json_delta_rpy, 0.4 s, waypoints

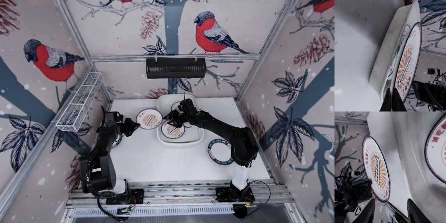R 386 65 186, 27 78 -57, -21 -53 -82, 46. L 369 249 164, 54 -64 -55, 36 -42 84, 4. Camera -128 69 889, 64 -1 -77, -2 -100 -1

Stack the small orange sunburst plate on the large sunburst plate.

{"right": {"position": {"x": 6.9, "y": 32.6, "z": -19.5}, "rotation": {"roll": 2.4, "pitch": 0.9, "yaw": -0.4}}, "left": {"position": {"x": -0.1, "y": 0.0, "z": -0.1}, "rotation": {"roll": -0.1, "pitch": 0.0, "yaw": -0.1}, "grip": 0.00}}
